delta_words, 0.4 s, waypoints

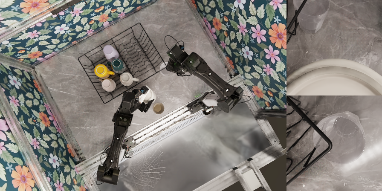R 156 1029 211, -25 97 5, 94 26 -24, 43. L 19 1028 54, 63 63 46, 71 -23 -66, 83. Camera 1216, 0 100 5, 100 0 0

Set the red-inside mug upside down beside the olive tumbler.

R right 28 down 21 away 2 tipnear 3 cw 2 tipright 11 close 1 L left 1 down 59 away 2 tipaway 4 cw 10 tipleft 9 close 42
